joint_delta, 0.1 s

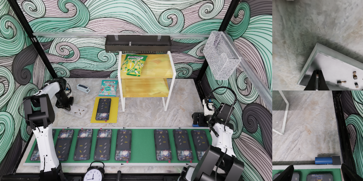R joints -32 75 46 -24 -22 -25, 314 -432 142, 69 1 -72, 0 -100 -1, 89. L joints 12 136 109 -65 0 6, 443 388 17, -2 0 -100, 8 -100 0, 4. Camera -130 -60 887, 65 -1 -76, 0 -100 1

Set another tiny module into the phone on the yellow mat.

R500500500500500500501 L500496508489500500497
